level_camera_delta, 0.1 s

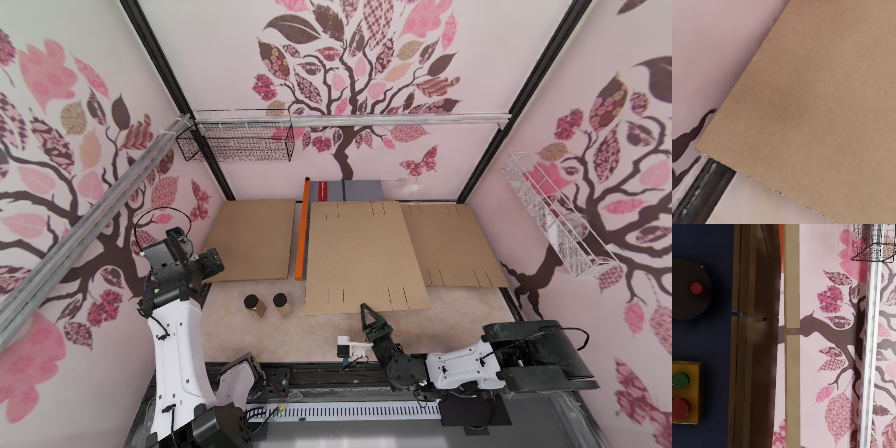R 75 630 213, -38 2 92, -6 -100 0, 4. L -397 553 320, -36 66 66, 88 0 48, 75. Camera 800, -1 77 64, 100 1 0

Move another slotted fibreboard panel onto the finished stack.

R499489503501502504496 L500500500500500500501
